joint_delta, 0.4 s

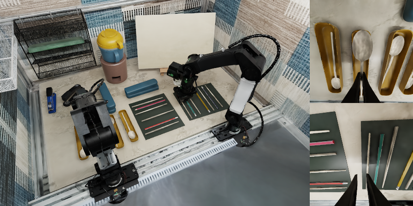R joints 35 90 56 -51 3 39, 233 -150 49, 9 2 -100, -8 -100 -3, 22. L joints 2 75 44 -49 1 2, 230 309 48, 14 -1 -99, -1 -100 1, 5. Camera -382 294 851, 61 -28 -74, -42 -91 0

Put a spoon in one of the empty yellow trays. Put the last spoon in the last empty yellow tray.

R483486456551499482500 L500500500500500500495
